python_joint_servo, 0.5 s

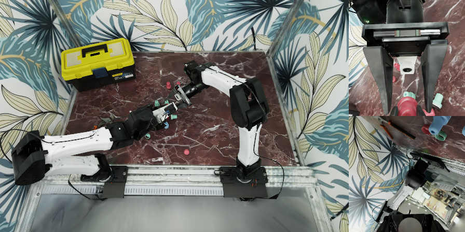R joints 29 115 87 -60 -69 59, 261 22 167, -44 83 -35, -64 -56 -52, 43. L joints -60 63 32 8 -25 26, 236 32 187, 76 -52 -39, -64 -54 -54, 17. Camera -159 -24 879, 46 2 -89, 1 -100 -2
right.servo_j([0.507, 2.000, 1.527, -1.044, -1.206, 1.027])
right.gripper.move(0.043)
left.servo_j([-1.051, 1.104, 0.555, 0.140, -0.437, 0.455])
left.gripper.move(0.017)

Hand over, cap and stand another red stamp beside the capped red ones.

right.servo_j([0.419, 2.079, 1.717, -1.444, -1.108, 0.617])
right.gripper.move(0.044)
left.servo_j([-1.063, 1.059, 0.546, 0.100, -0.449, 0.448])
left.gripper.move(0.000)
